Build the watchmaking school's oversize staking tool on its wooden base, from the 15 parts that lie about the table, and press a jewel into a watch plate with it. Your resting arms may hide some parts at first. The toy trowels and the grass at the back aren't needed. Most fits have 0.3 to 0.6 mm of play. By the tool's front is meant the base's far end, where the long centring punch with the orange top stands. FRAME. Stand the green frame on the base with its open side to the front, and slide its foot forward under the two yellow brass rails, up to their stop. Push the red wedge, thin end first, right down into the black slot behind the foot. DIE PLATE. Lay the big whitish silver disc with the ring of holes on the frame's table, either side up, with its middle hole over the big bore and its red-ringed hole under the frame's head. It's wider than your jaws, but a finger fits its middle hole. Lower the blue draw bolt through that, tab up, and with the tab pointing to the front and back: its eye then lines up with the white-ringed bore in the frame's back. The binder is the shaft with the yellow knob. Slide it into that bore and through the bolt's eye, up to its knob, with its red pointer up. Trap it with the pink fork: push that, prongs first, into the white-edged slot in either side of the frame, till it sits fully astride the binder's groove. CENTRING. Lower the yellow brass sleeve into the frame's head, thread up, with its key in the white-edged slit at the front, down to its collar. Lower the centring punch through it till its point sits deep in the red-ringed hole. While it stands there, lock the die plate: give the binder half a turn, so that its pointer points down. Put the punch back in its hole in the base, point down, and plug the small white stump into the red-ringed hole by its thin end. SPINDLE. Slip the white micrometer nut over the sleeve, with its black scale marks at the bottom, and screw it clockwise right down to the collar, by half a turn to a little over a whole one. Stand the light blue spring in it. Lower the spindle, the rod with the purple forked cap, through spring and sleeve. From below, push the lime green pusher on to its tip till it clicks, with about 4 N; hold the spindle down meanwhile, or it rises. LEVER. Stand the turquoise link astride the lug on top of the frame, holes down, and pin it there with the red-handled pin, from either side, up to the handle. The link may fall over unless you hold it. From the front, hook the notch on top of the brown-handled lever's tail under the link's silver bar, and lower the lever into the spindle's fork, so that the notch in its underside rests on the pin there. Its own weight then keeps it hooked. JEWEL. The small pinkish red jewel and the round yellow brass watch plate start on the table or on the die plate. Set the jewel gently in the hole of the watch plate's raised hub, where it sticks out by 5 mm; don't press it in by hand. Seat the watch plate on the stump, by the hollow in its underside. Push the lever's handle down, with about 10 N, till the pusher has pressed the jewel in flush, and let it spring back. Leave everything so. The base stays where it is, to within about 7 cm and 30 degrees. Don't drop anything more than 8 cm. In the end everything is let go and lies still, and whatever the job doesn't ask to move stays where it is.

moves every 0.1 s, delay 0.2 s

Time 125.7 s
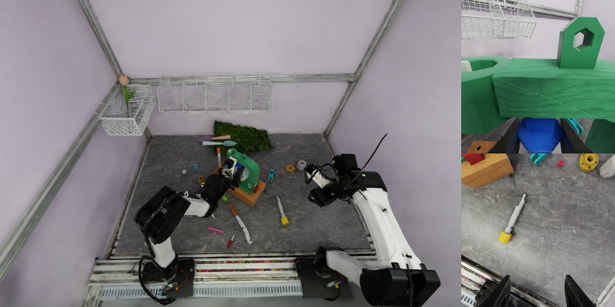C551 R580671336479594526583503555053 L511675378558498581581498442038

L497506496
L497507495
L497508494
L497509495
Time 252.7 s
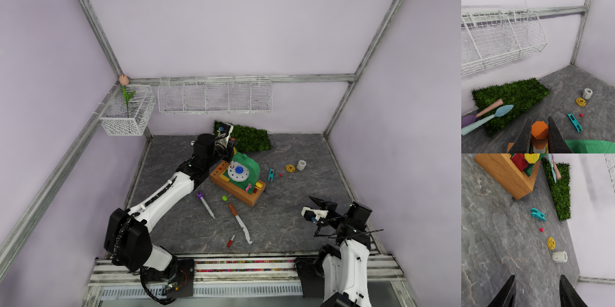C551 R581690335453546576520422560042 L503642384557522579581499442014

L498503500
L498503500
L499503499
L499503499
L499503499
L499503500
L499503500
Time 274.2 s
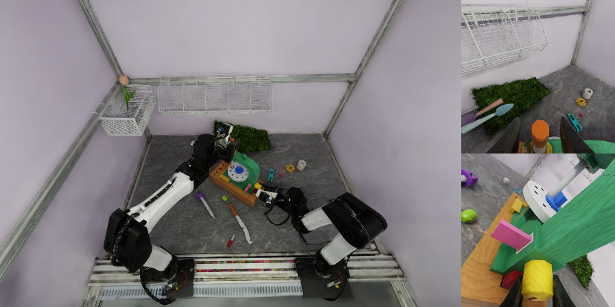C551 R530694356429522567538432563028 L503642384556523580582498443039

R501499500504500497490
R501499500504500498490
R501499500503500498516
R501499500503500498516
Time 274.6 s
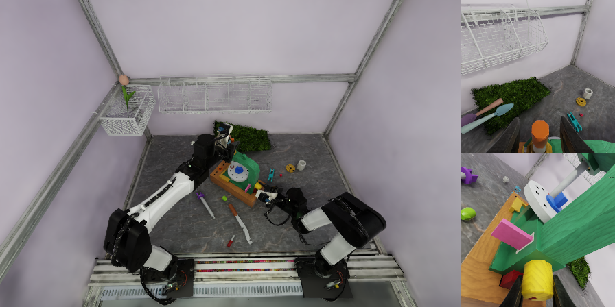C551 R530694356429522567537431562028 L503642384556523580582498443039

R501499500502500498514
R500502499
R500504498
R500504498
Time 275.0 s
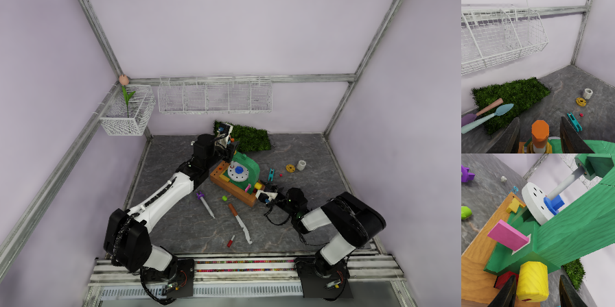C551 R530693357430520568536427558042 L503642384556523580582498443039

R500503498
R500503498
R500503498
R500501498
hold
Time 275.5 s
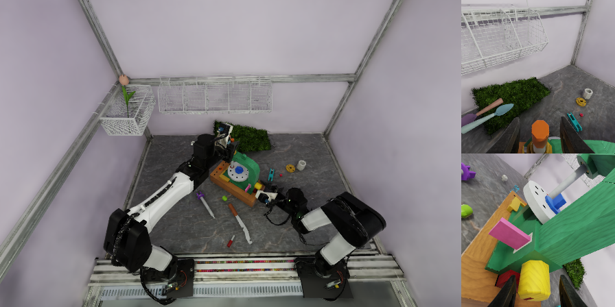C551 R530694357430521568535428559042 L503642384556523580582498443039

hold
hold
hold
hold
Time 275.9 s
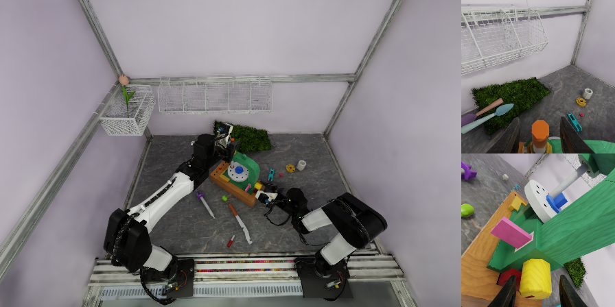C551 R530694357430522568535428560042 L503642384556523580582498443039

R501500499 L499500498
R502500498 L498500496
R505500494 L494499490499501500500
R507499492 L491500485
R511500487499500500500 L487498479
R514502484498500499500 L485498477
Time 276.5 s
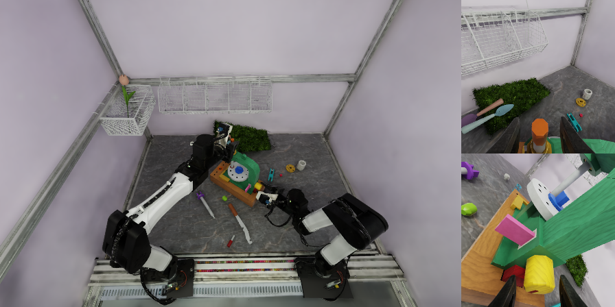C551 R531695354430523568535429561042 L502641382556522580582499443039

R520503480494500500500 L489501477500500500495
R526505477490500501500 L493506477501499499495
R530505479487501504500 L500517478501498499495
R530508481483502506500 L505520480503498499495
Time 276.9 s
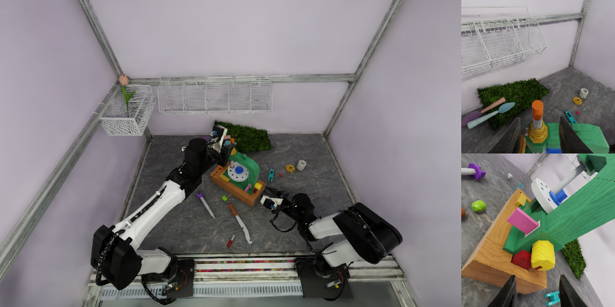C551 R539693348431523569538431561042 L497639373556520580582499443034

R530511483480503506500 L509523480504498497495
R529511483479503507500 L509525480505497496495
R526512483479502507500 L509526481505496494495
R523516482478501507500 L508525482506496493495
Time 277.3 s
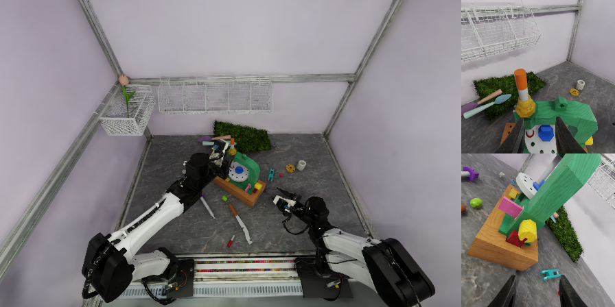C551 R551688345435523572548439563042 L501651365557521580582500442027

R515519484480499506500 L505515488506496493495
R516514485481499507500 L504515489506496493495
R518506486483499508500 L506515487506497492495
R518500488486500508500 L506517487505497493495
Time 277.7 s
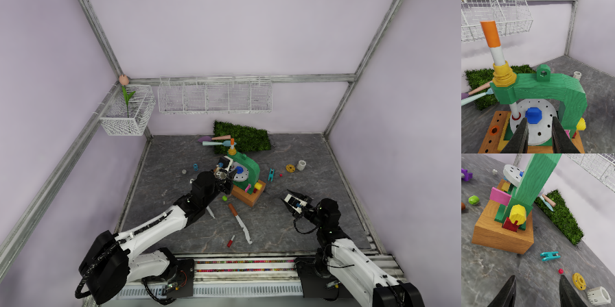C551 R557689342437528572554450568042 L503660359556518581582500443021

R518495488488499509500 L507523487504497493495
R520492487489499509500 L507526488504497493495
R519493489491499508500 L506526489503498494495
R520494487491499508500 L506527489503498494495
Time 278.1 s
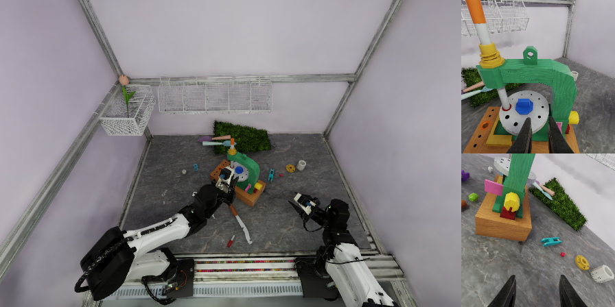C551 R569689341441533574565464567042 L506670352557514581582500443013

R521494486491500509500 L506525489503498493495
R517494489493499508500 L505519491503498493495
R518495489492499508500 L504522490502498494495
R520497488492500509500 L504522490503498493500
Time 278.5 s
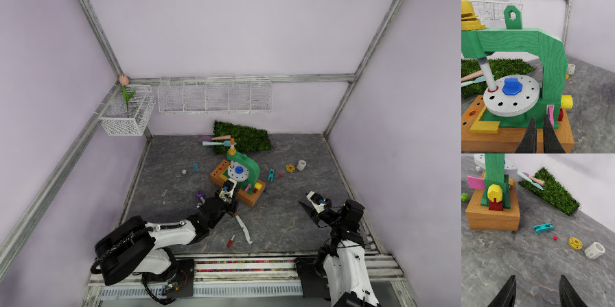C551 R578688339445535576572474564042 L508681348557514581582499442002

R518495490494500507500 L503519492502499494500
R516495491495500507500 L501524492499499498500
R512495491496499506500 L500518493499499499500
R517494493496502506500 L501522492498500500500
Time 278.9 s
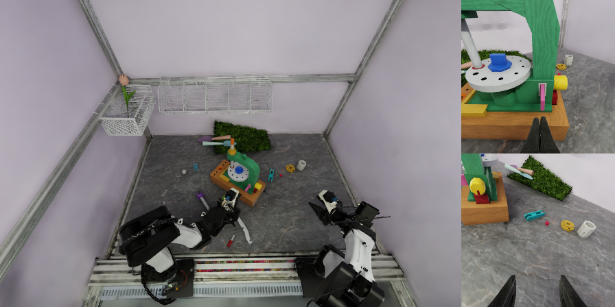C551 R587689337447541574577487562042 L510690345557513581582499442000

R510493495499500504500 L499522493497500502500
R508494495499500504500 L498514496
R508493496499500505500 L498504498
R512491498499501505500 L498504499
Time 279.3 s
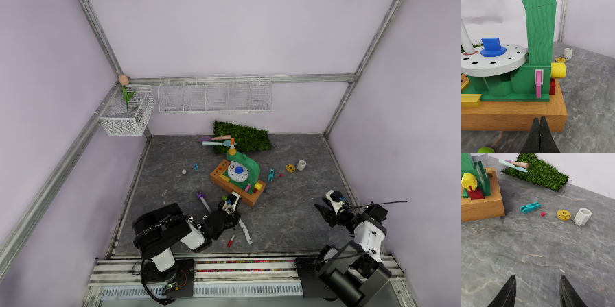C551 R592690336449544574580492560042 L510694344557516580581500442000

R509492499500500505500 L498505498
R506492499500500505500 L498505498
R503492499501500504500 L499506498
R504492500501500504500 L499505499
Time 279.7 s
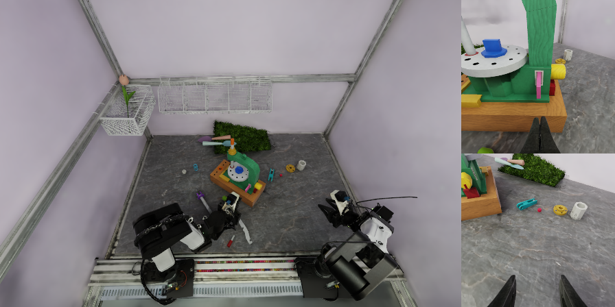C551 R596690336450545574582496557042 L510694344557515581582499442000

R505492501501500504500 L500503500
R507492502501501504500
R507492503501501503500
R504492502502500503500
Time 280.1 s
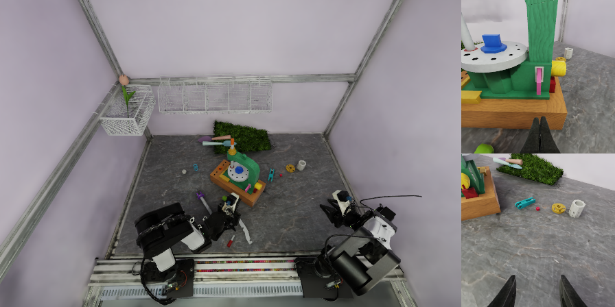C551 R598690336451545574583498556042 L510695343557516581582498442000

R502493502502500503500
R501493501502500503500
R500493501502500503500
R500493501502500503500
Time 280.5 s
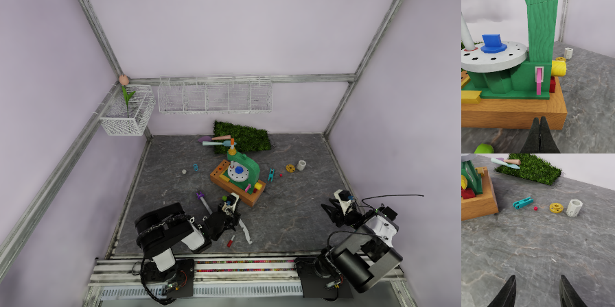C551 R599690336451545575583498556042 L510695343557516581582498442000

R500493501502500503500
R500493501502500503500
R499494501502499503500
R499496500
R499498500
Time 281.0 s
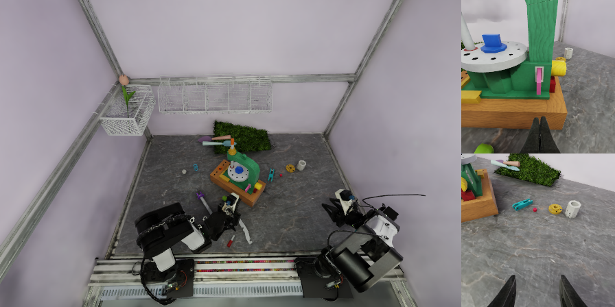C551 R600688336450543575583499556042 L510695343557516581582498442000

hold
hold
hold
hold
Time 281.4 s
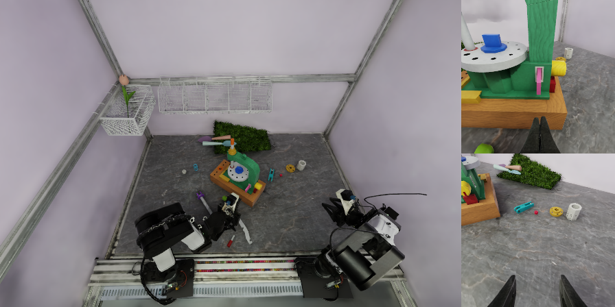C551 R599688336449542575583499556042 L510695343557516581582498442000

L502500503
L504501505501501500500
L508500511
L512497514
L512492515502502498500
L511492512502502499500
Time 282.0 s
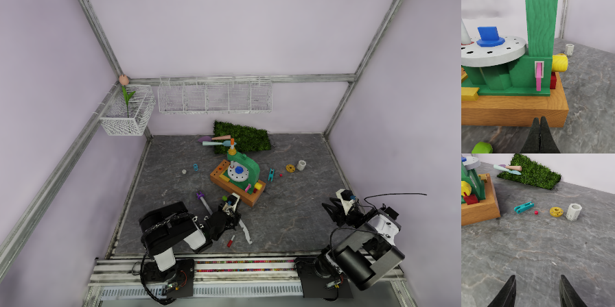C551 R599688336449542575583499556042 L512697346556517581582499443000

L509496510
L508498509
L508501508
L507501508
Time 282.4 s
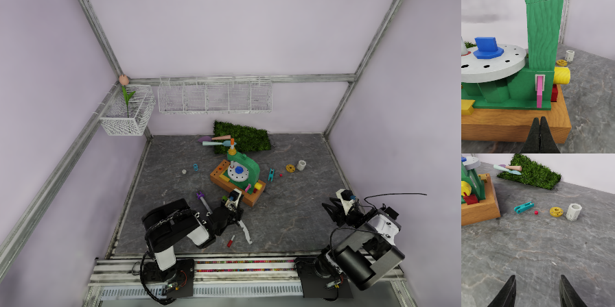C551 R599688336449542575583499556042 L514695349557515581582497443000

L507501507
L505501507
L505500506500501502500
L504500505
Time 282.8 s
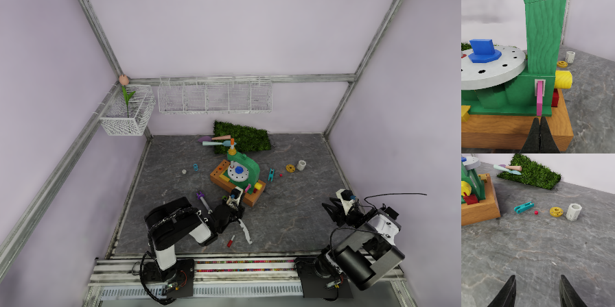C551 R599688336449542575583499556042 L515695351557515581582497443000

L504501503
L503502502
L503502502
L502501502
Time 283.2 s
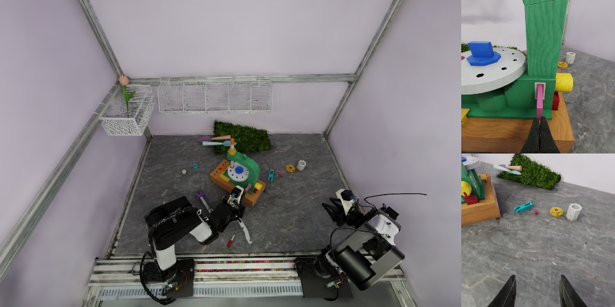C551 R599688336449542575583499556042 L515695351557515581582497443000

L502501502
L502500502
hold
hold
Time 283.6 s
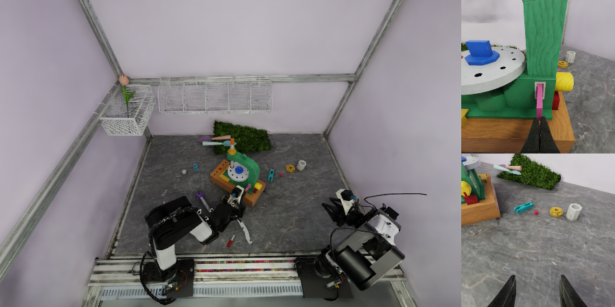C551 R599688336449542575583499556042 L516695352557515581582498442000

hold
hold
hold
L501499502
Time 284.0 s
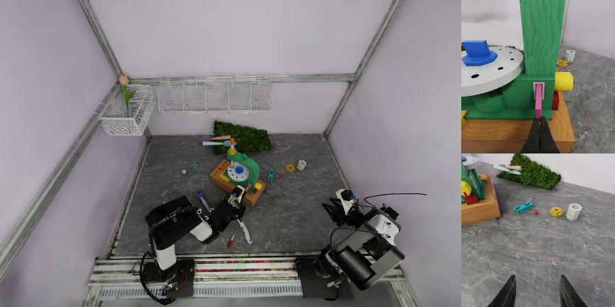C551 R599688336449542575583499556042 L516695352558516580581499442000

L502499503
L503499503
L503500503
L502501503500500500500
L502500504
L503499504501500499500
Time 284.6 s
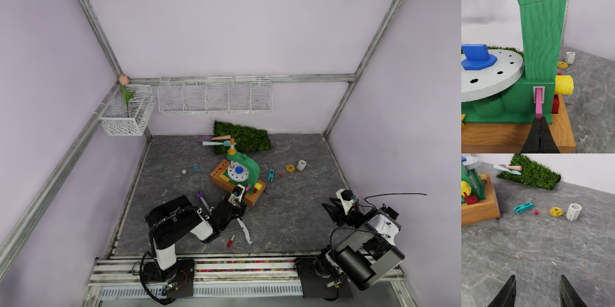C551 R599688336449542575583499556042 L517695353558515580581499442000

L503496505
L502496505502499498500
L500500500500500500500
hold
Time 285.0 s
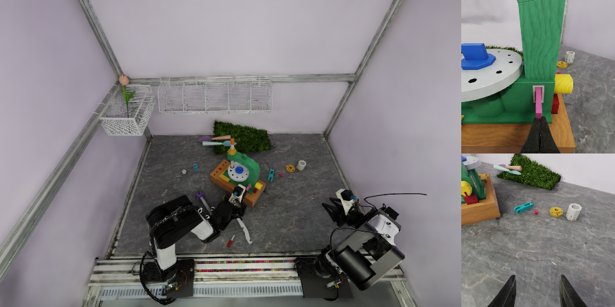C551 R599688336449542575583499556042 L517695353558515580581499441000

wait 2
L499500499
L498499497
L495499493500499499500
L492500490
L488500485
L485498483500498499500
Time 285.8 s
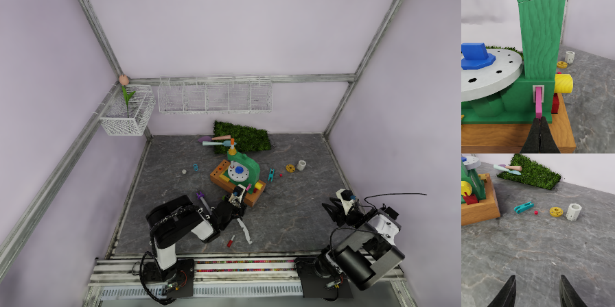C551 R599688336449542575583499556042 L517696352558516580581499441000

L484495479499499500500
L482494477498499501500
L479489485497500502509
L478488492495501505509
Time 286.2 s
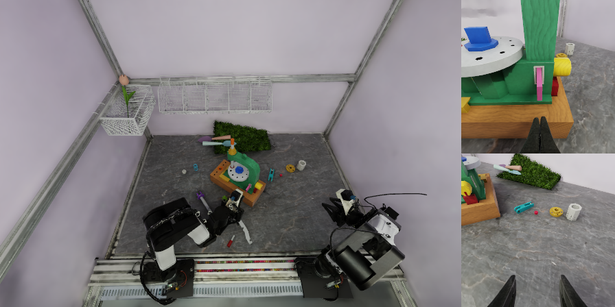C551 R599688336449542575583499556042 L512696346558519579580501441001

L479480500494501504516
L478478503494501505511
L481476505493502505515
L485473506493503505510
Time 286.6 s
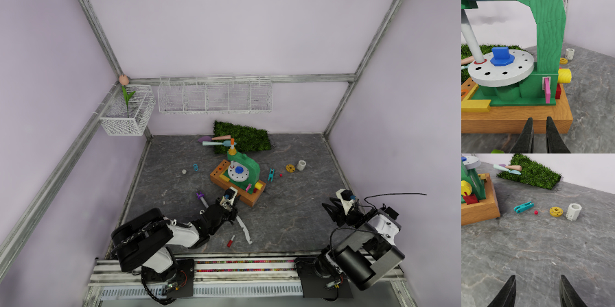C551 R599688336449542575583499556042 L506687347557520580581500442017

L487466510494503505516
L487462513494504505512
L489460518494504504508
L492459521494503504500
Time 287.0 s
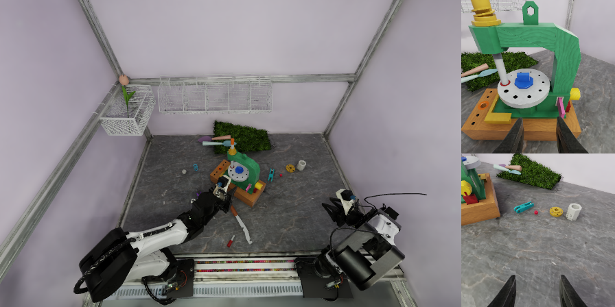C551 R599688336449542575583499556042 L501672353557521580582499442038

L496460523495503503500
L499460526495503503500
L501464529495503503500
L502465530495502503500
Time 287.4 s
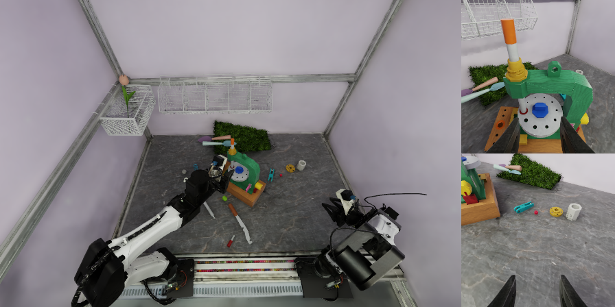C551 R599688336449542575583499556042 L498652365556523580582498443040

L502468525496502503500
L502470522497501502500
L501477515499501501500
L501483510500501500500
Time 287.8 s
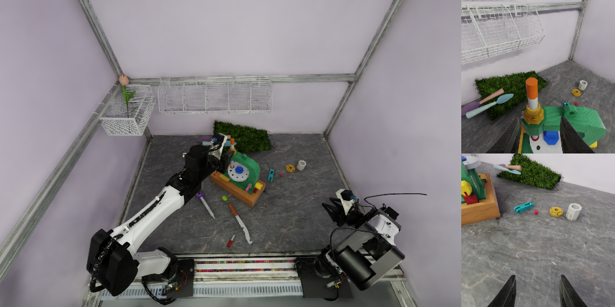C551 R599688336449542575583499556042 L498641374556524579582499443040

L500492504
L501495501
L501496499
L501496499
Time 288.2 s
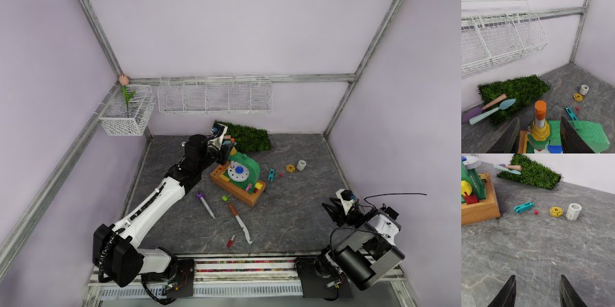C551 R599688336449542575583499556042 L498638377556525579582498442040

L501495500
L501495500
L501495500
L501496500
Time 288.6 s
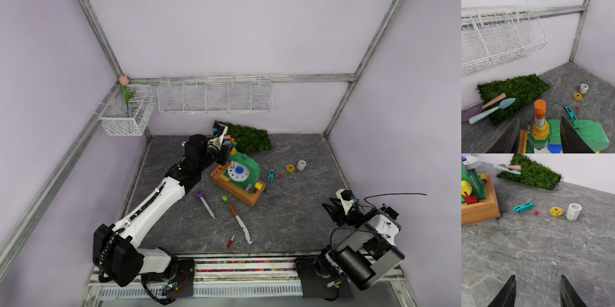C551 R599688336449542575583499556042 L498637377556525579582498442040

L500498500
hold
hold
hold
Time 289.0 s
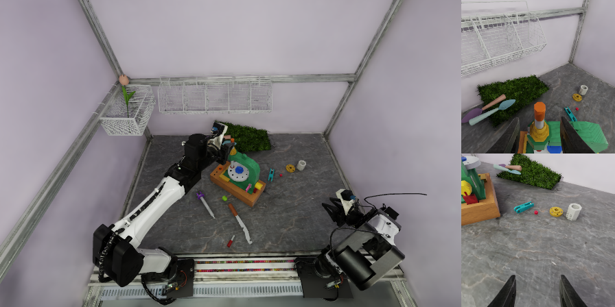C551 R599688336449542575583499556042 L498637377557525579581498442040

L504501504501499499500
L508503509
L510506513
L509505514
L506499510503499498500
L506496508504499497500
L505494507504499497500
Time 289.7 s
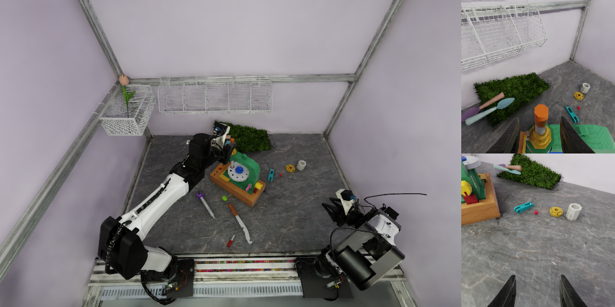C551 R599688336449542575583499556042 L500642381556527578581498442040

L506497507503499498500
L506500507
L506501506
L506501506501499499500
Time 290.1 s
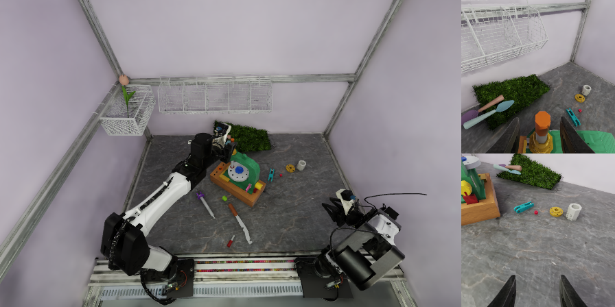C551 R599688336449542575583499556042 L501642383556526578581498442040

L505498504
L503497503
L502495502
L502495501
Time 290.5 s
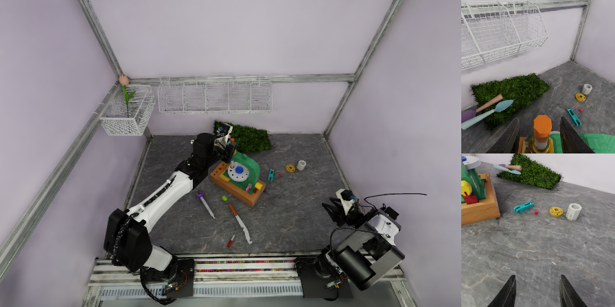C551 R599688336449542575583499556042 L502644384557527578581498442040

L502495501
L502495501
L501495501
L500496501
L500498501
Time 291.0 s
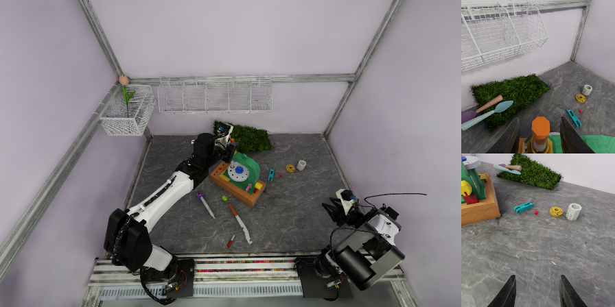C551 R599688336449542575583499556042 L503643384556526579582499442040

hold
hold
L500501500500500499495
L500501500500501500495
